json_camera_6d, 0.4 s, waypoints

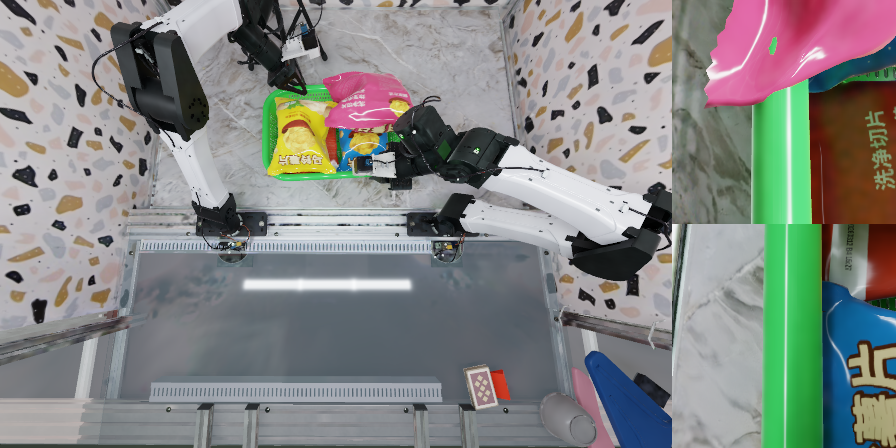R 93 -125 598, -56 0 83, -6 -100 -5, 18. L -90 -364 650, 62 30 73, 6 90 -43, 18. Camera 693, 0 -18 -98
{"right": {"position": [0.093, -0.125, 0.598], "rotation": [-0.825, 0.080, -0.559, -0.065, -0.997, -0.048], "gripper": 0.018}, "left": {"position": [-0.090, -0.364, 0.650], "rotation": [0.784, -0.309, -0.539, 0.064, 0.903, -0.426], "gripper": 0.018}}

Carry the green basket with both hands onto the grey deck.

{"right": {"position": [0.090, 0.034, 0.554], "rotation": [-0.818, 0.090, -0.568, -0.044, -0.994, -0.096], "gripper": 0.000}, "left": {"position": [-0.086, -0.203, 0.600], "rotation": [0.789, -0.278, -0.548, 0.051, 0.918, -0.393], "gripper": 0.000}}
